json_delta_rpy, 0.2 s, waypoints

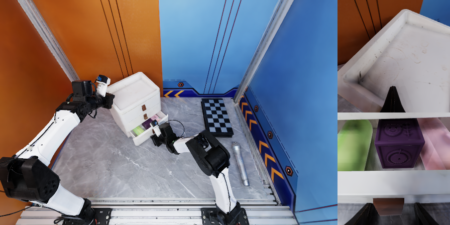R 424 25 15, 60 55 -58, 67 -74 -1, 60. L 491 232 280, 82 -28 -50, -33 -94 -1, 0. Camera -58 -63 795, 65 0 -76, 0 -100 -1

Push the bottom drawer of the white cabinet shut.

{"right": {"position": {"x": 43.3, "y": 36.6, "z": 39.6}, "rotation": {"roll": 9.1, "pitch": -9.5, "yaw": -1.8}}, "left": {"position": {"x": -0.8, "y": 1.6, "z": -14.5}, "rotation": {"roll": 0.4, "pitch": 2.5, "yaw": 0.5}}}
